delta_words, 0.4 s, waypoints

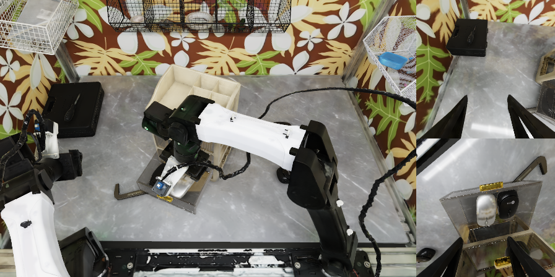R -61 631 365, -10 99 11, -84 -14 52, 70. L -372 596 379, -10 65 76, 99 0 12, 67. Camera 761, 0 80 60, 100 0 0

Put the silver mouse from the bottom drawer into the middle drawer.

R left 6 down 65 away 9 ccw 2 tipleft 1 close 5 L down 1 near 1 tipaway 0 open 1
